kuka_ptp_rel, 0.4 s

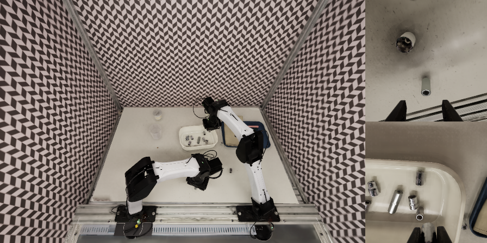R joints 25 134 131 -78 1 15, 446 -103 108, 14 4 -99, 18 -98 -2, 16. L joints -68 106 78 -63 -1 -45, 126 -4 59, -1 3 -100, -39 -92 -2, 38. Camera -111 55 882, 63 1 -78, 0 -100 -2

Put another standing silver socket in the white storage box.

R: PTP_REL {A1 -0.12, A2 -0.50, A3 -0.99, A4 0.75, A5 -0.31, A6 -0.03}
R: GRIP(0.0)
L: PTP_REL {A1 0.33, A2 0.25, A3 -0.95, A4 1.38, A5 0.42, A6 0.43}
L: GRIP(38.4)
